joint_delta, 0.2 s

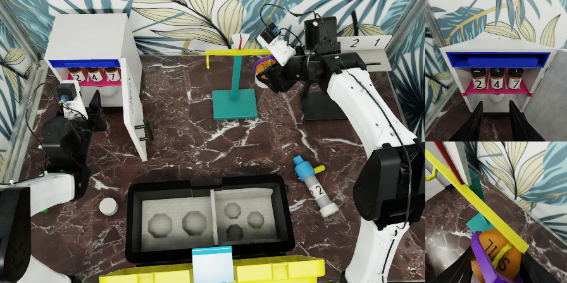R joints 9 119 107 -36 -24 -29, 537 -149 180, 53 51 -68, 72 -69 5, 60. L joints -1 98 37 56 -2 0, 472 302 167, 99 1 -11, 1 -100 1, 42. Camera -3 -2 843, 45 0 -89, -1 -100 0

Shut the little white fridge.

R500502501500501500493 L500500500500500500499
